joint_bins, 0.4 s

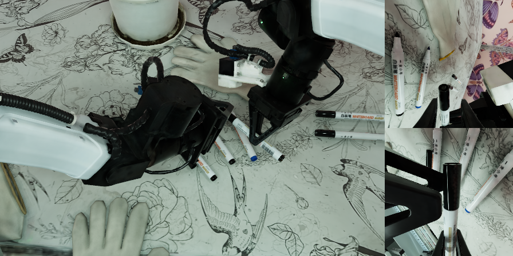R joints 27 114 84 -73 -27 -25, 250 -86 80, -38 31 -87, 66 -56 -49, 12. L joints -54 95 38 26 -10 -96, 280 -26 90, 64 -58 -51, 40 -32 86, 28. Camera -108 -5 703, 51 4 -86, 7 -100 0

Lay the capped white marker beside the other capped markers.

109 135 141 120 153 81 0 151 109 136 74 171 189 76
